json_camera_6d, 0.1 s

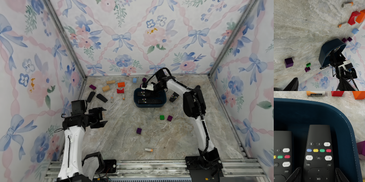R 83 20 1030, -64 39 66, 1 -86 51, 44. L -191 148 776, 44 2 90, -13 -99 9, 62. Camera 882, -2 -61 -80
{"right": {"position": [0.083, 0.020, 1.030], "rotation": [-0.767, -0.333, -0.548, 0.009, -0.860, 0.510], "gripper": 0.044}, "left": {"position": [-0.191, 0.148, 0.776], "rotation": [-0.888, 0.157, 0.431, -0.131, -0.987, 0.090], "gripper": 0.062}}

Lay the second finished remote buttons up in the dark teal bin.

{"right": {"position": [0.086, 0.025, 1.036], "rotation": [-0.779, -0.330, -0.534, 0.006, -0.855, 0.519], "gripper": 0.004}, "left": {"position": [-0.191, 0.148, 0.776], "rotation": [-0.888, 0.158, 0.432, -0.131, -0.987, 0.093], "gripper": 0.063}}
